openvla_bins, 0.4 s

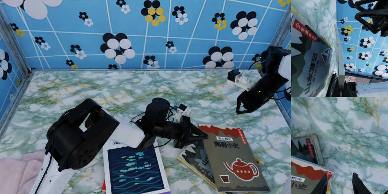R 343 40 786, -19 55 81, 79 -40 46, 41. L 191 130 738, 98 20 7, 19 -67 -72, 4. Camera 716, 0 -68 -73

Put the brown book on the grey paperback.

150 161 117 124 149 162 58 130 131 131 129 119 137 82
